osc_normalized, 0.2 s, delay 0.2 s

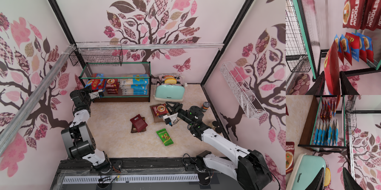R 310 -105 253, 72 69 -9, 6 6 100, 37. L 469 445 259, 99 1 -15, -15 0 -99, 28. Camera -123 61 883, 64 0 -77, -2 -100 -1

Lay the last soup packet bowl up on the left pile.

[0.000, 0.000, 0.000, 0.000, 0.000, 0.000, 0.20, 0.066, -0.006, -0.026, -0.002, 0.005, -0.006, 0.45]
